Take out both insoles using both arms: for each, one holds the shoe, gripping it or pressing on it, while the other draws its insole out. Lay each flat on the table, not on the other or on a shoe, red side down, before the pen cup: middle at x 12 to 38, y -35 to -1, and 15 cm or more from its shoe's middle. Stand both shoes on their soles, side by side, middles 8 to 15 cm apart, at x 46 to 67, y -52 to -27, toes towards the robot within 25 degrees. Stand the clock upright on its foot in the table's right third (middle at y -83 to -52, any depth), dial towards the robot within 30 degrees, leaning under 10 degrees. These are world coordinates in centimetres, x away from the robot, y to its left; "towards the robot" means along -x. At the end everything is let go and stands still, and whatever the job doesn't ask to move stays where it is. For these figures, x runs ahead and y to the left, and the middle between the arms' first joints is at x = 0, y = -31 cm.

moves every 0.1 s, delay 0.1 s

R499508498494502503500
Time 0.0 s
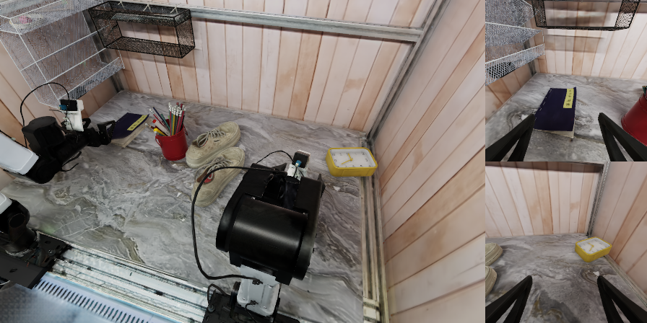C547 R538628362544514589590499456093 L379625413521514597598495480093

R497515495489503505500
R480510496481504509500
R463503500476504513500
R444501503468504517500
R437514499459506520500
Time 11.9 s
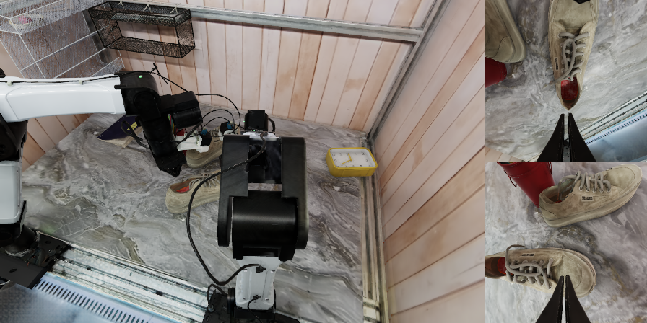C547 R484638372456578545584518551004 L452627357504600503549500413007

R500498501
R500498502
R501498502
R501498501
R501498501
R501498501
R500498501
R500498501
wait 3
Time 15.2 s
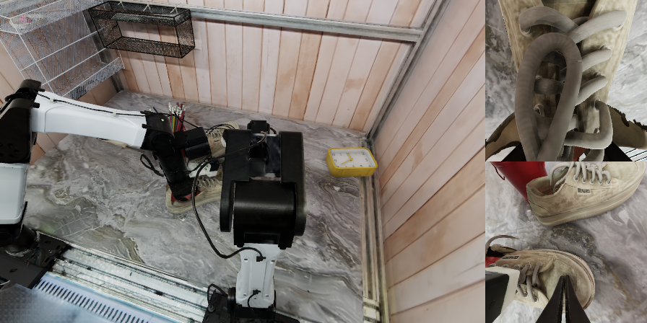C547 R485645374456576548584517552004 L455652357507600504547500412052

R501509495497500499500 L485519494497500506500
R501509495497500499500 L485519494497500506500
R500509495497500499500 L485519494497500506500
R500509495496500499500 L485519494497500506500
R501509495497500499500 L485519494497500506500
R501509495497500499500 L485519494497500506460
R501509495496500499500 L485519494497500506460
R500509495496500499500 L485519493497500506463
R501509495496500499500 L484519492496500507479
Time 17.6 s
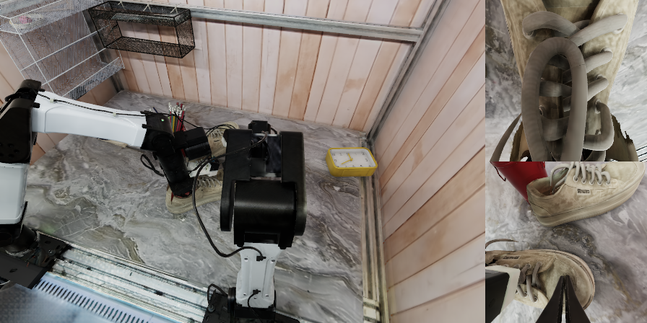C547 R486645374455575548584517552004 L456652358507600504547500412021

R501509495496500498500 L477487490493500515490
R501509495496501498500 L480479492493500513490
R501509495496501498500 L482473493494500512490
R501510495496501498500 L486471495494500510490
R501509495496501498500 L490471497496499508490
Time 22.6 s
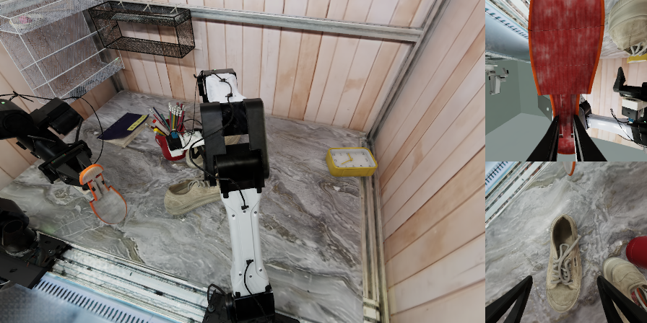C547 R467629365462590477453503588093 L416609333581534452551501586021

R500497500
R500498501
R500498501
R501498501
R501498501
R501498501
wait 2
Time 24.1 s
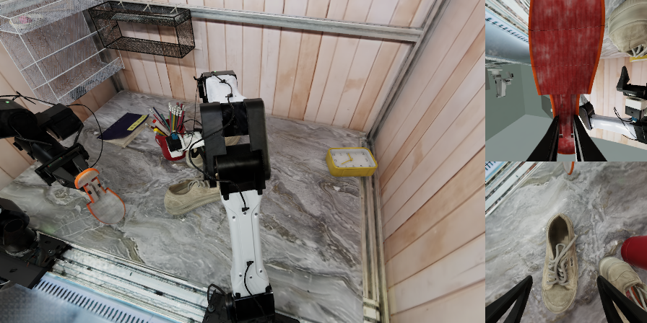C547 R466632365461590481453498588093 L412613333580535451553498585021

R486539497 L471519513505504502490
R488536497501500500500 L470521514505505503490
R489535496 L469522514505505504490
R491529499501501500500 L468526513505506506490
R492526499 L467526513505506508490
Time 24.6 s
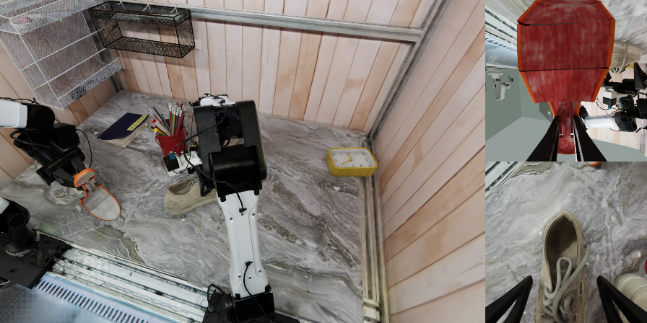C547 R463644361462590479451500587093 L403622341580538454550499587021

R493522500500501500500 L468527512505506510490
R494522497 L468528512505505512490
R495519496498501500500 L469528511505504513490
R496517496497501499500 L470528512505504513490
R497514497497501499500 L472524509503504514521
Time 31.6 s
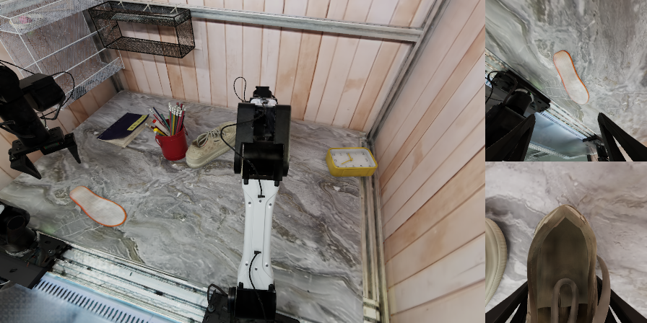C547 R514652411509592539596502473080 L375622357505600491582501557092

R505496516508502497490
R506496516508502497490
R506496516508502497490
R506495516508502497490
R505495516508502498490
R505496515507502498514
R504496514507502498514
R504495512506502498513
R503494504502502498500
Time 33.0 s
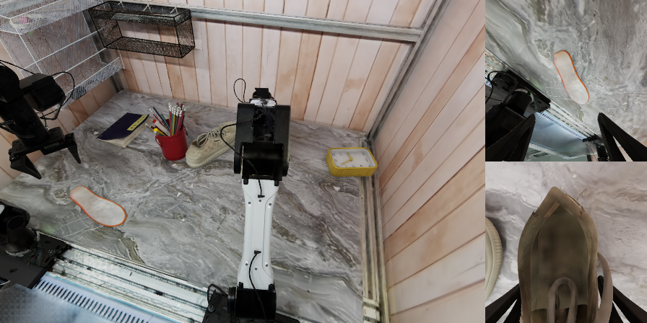C547 R513653408510594534596501470093 L375622357505600491582501557092

R485425491504515506500
R464433493503520511500
R446448492500522515500
R431466490497522518500
R424478489494522519500
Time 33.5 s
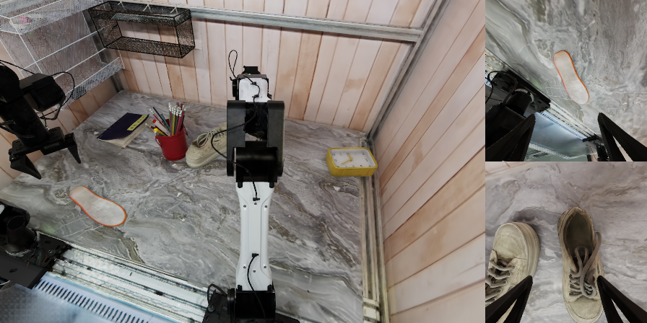C547 R499634407504594534587513453093 L375622357505600491582501557092

R428487493494519518500
R435495496494517515500
R455498496495512511500
R470495498497509507500
R486492499499506504500
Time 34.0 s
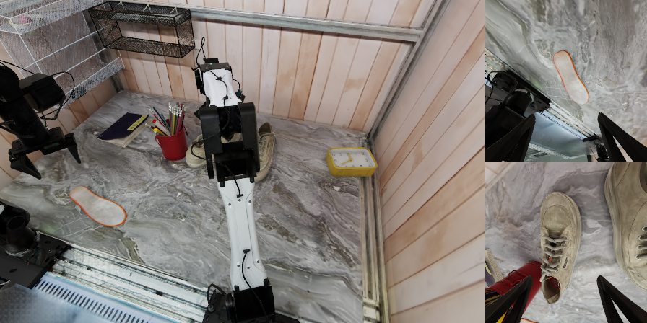C547 R474632407493595530576525440093 L375622357505600491582501557092

R495491500500504502500
R500493500
R501493501
R501493502
R501493502
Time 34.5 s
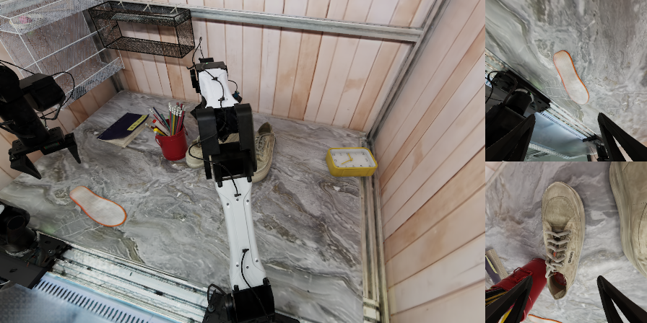C547 R472631407491595529573526437093 L375622357505600491582501557092

R501494501
R502497500
R502498500
R501498501
R501498501
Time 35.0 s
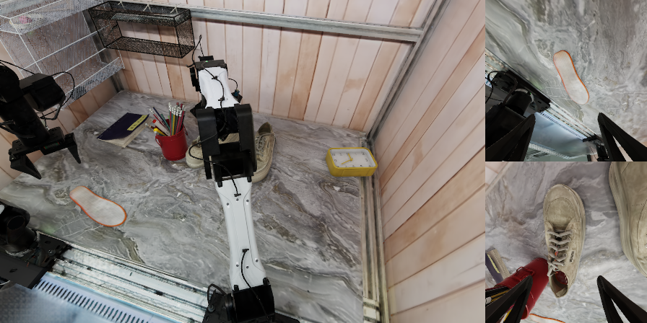C547 R472630407491595529573526437093 L375622357505600491582501557092

R501498501
hold
hold
hold
R501504502500501499500
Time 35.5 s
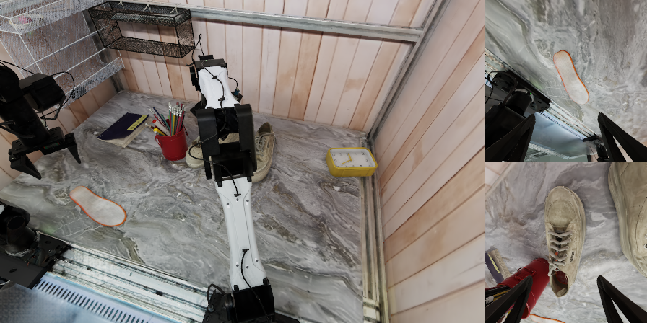C547 R472630407491595530573527437093 L375622357505600491582501557092

R501507503
R501515505499502497500
R500522506497502496500
R498529509497502496500
R494532509496501496500
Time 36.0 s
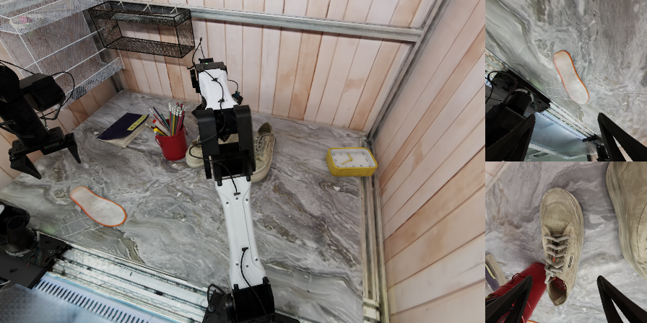C547 R473635410495596529572523435093 L375622357505600491582501557092

R491530509497500496500
R488526510498499497500
R490522507
R492520506
R495519502
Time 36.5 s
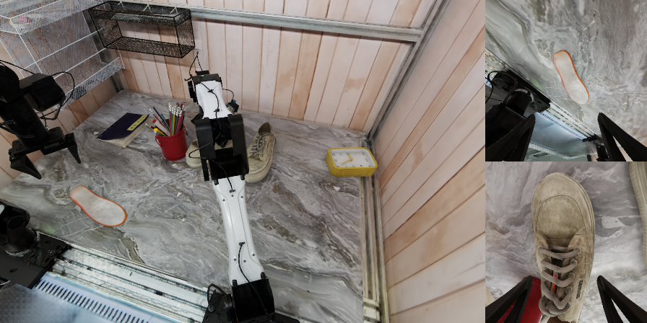C547 R470645413498596526573519434093 L375622357505600491582501557092

R496518501
R497517499499500499500
R497517498
R496513498499499499500
R496512497
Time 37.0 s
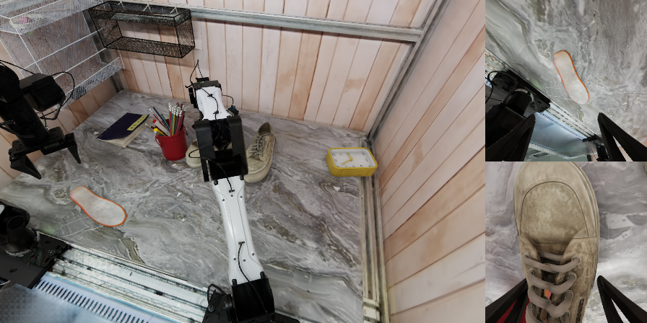C547 R470651414499597525573517434093 L375622357505600491582501557092

R497508497
R497507497
R497505497
R498504497
R498504497
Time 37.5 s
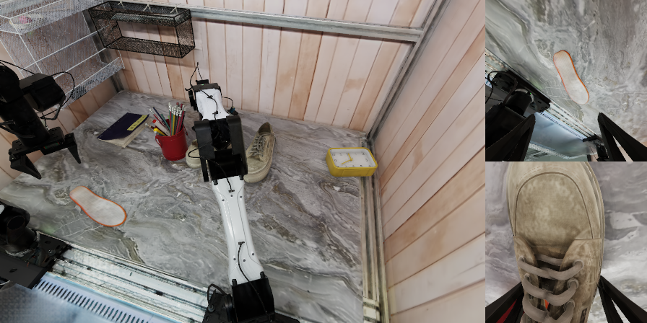C547 R470652413499597525573517434093 L375622357505600491582501557092

R498503497
R498502497
R499501498
hold
R500498499
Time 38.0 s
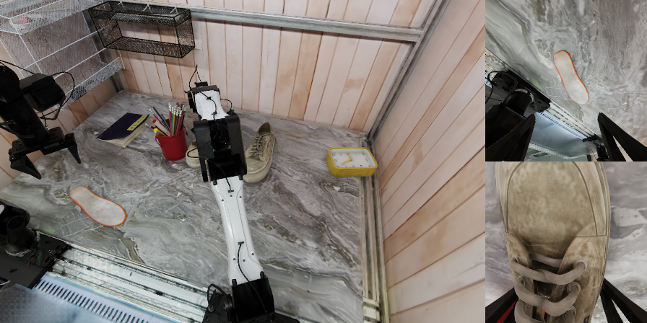C547 R469654413500597524574516434093 L375622357505600491582501557092

R500498500
R501498500
R501498500
R501498500
R501498500
R500498500
R500498500
R500498500
R500498500
R500498500
R500498500
R500498500
R501498500
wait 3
R500499500500500500460
R500499500500500500460
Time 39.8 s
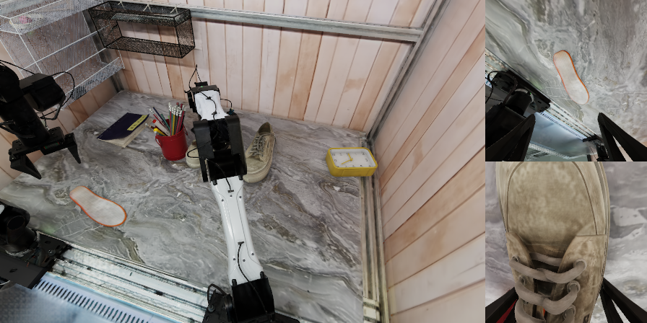C547 R469654413499597524574516434090 L375622357505600491582501557092

R501499500500500500460
R501499500500500500460
R500499500500500500460
hold
hold
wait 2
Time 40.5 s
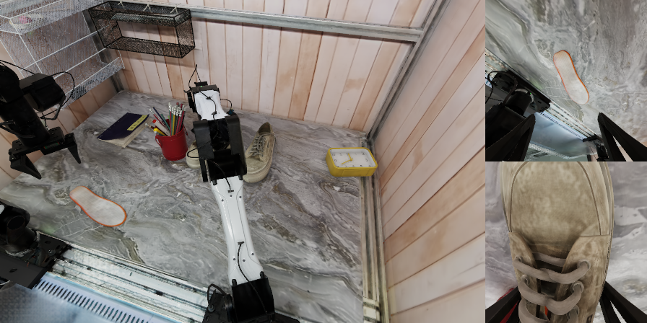C547 R469653413500597523574516434088 L375622357505600491582501557092

R501498499500499500490
R502496498499497500490
R503490500501495500490
R503484501502492500490
R503478500505489501490
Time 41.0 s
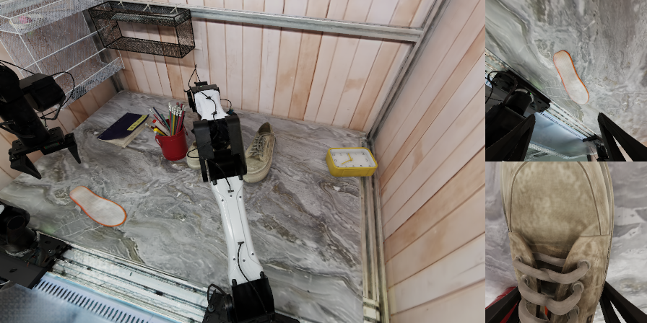C547 R469653412500597522576515436088 L375622357505600491582501557092

R503471498507486501490
R504467482506486501490
R503464473507486501490
R496467464507491501490
R490470463509496502490
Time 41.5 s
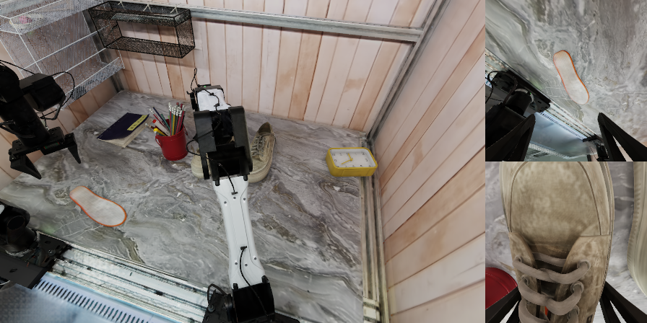C547 R474650399501599516584508446088 L375622357505600491582501557092

R481478459510503502490
R473485452509507502490
R472490448508516502490
R475492448507524502490
R481494449507534502490
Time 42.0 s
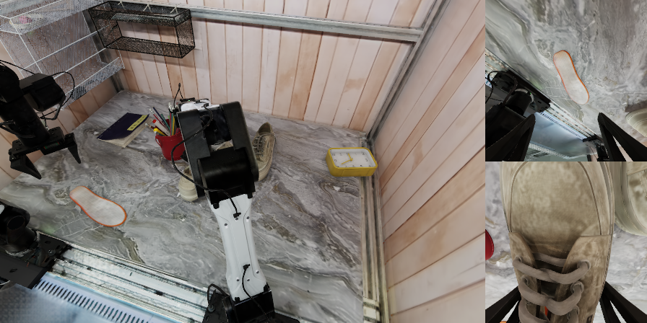C547 R468647373504599514582505443088 L375622357505600491582501557092

R486495450507541501490
R487498452508542501490
R487499454507540501490
R488502464507531501490
R490504473506524501490
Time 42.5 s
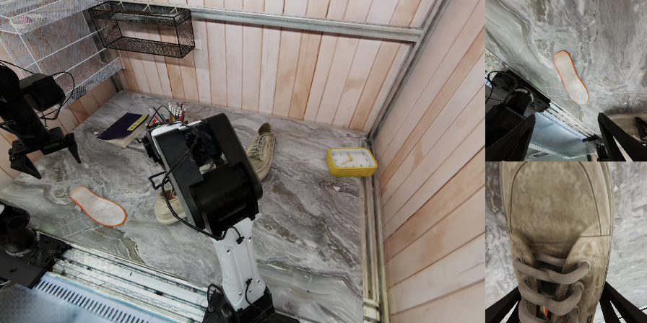C547 R460647350511599512554504416088 L375622357505600491582501557092

R496507486505516501490
R500510494505511501490
R502510500505507501490
R501509502505504500490
R500507503504502500490
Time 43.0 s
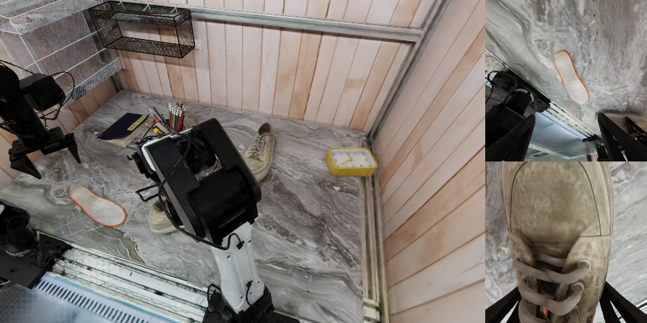C547 R459651343514598511540505408088 L375622357505600491582501557092

R500508503504501500490
R501508501503501499490
R502508500
R502506501
R501506501
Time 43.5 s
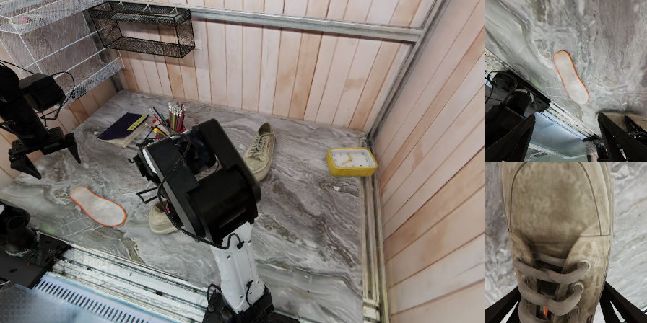C547 R459652344513598512539506408088 L375622357505600491582501557092

R501506500
R502506500
R502506500
R501504500
R500502502
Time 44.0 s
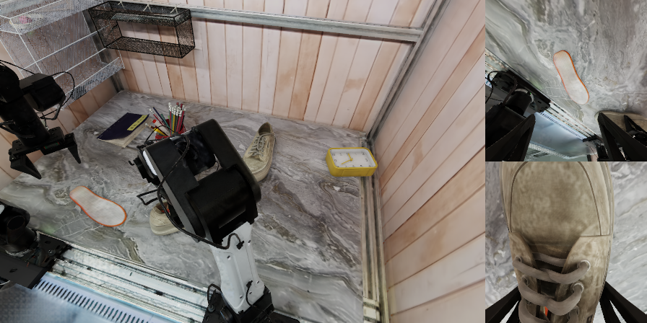C547 R459653343514598513539507408088 L375622357505600491582501557092

R500501502
hold
hold
R501501499
hold
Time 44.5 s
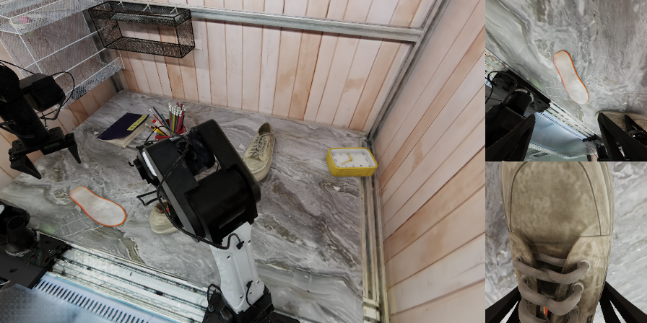C547 R459653344514598515539508408088 L375622357505600491582501557092

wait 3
R501503499
R501504499
R502504497498500499514
R504504495497500499507
R507501491495500497506
R510497486492500495500
R512487485490499494500
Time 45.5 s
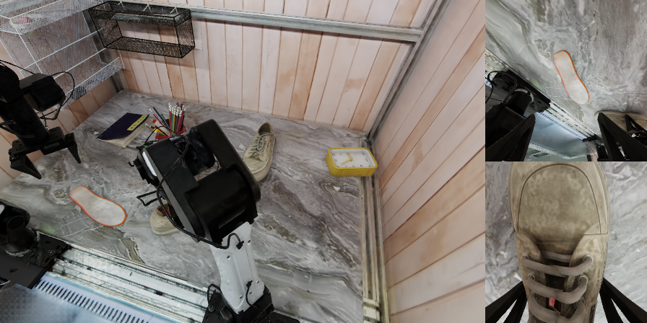C547 R460653344516598514539507408093 L375622357505600491582501557092

R512477487489498493500
R512466493491496492500
R512460498493494491500
R511458510498487492500 L501500501
R510458519502481493500 L501500502501501500500
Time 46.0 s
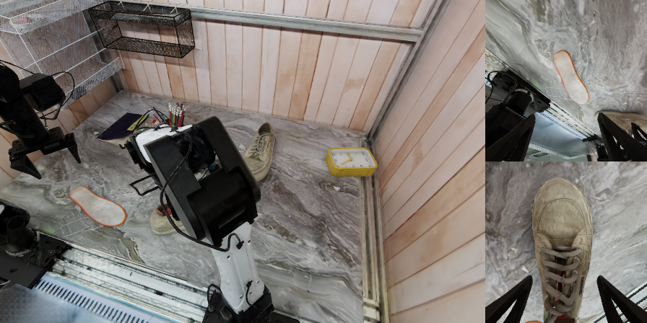C547 R461642345521597511542501409093 L375622357505600491582501557092

R508463524507470495492 L507501502502506499500
R504465528512460498492 L514501503504510499500
R503472522516449500478 L533502499506524499485
R503479517518442502482 L548503495506536498485
R504487510518436502472 L560503491507547498478
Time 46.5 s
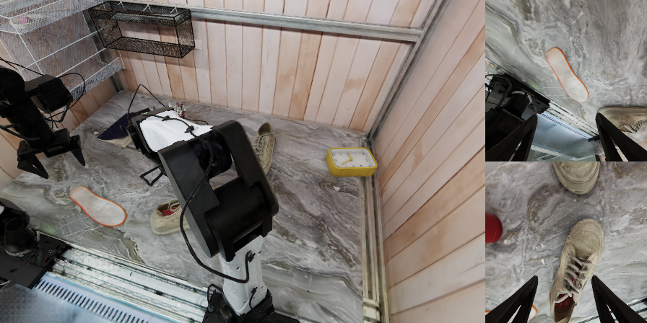C547 R465631352515593533579509439068 L384623355504600493592499538078

R499490510519433503481 L565503491508551498486
R497491509520432505472 L570502489508555498477
R496491508522432506481 L572503488508557498484
R499490511523438506474 L571503489508556498478
R500489512523444506483 L568503489507556497486
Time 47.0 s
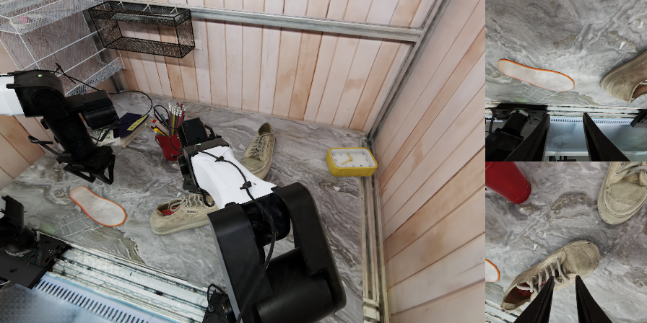C547 R475632350487588546599515498028 L409625348501600496597497474046

R501492516521457506484 L567503489507554498479
R503495516518467506492 L566503488507554498485
R497500511513476505500 L564503488506548498481
R493505507509483505500 L561503489505541497488
R488507503506487505500 L546502493504529497492
